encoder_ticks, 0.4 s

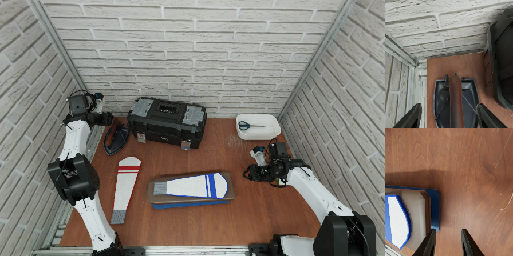R joints 0 78 53 -47 -25 3, 286 -237 110, 27 43 -86, 7 -90 -43, 34. L joints 18 127 119 -36 15 22, 582 452 191, 74 -3 -68, -12 -99 -10, 63. Camera -44 44 864, 63 -4 -78, -3 -100 2
2043,2941,2650,1519,1759,2080,34,2256,3494,3402,1634,2215,2296,63

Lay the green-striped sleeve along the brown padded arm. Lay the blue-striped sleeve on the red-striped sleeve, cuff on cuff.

1885,3018,2720,1607,1898,1931,67,2283,3393,3297,1441,2237,2462,65
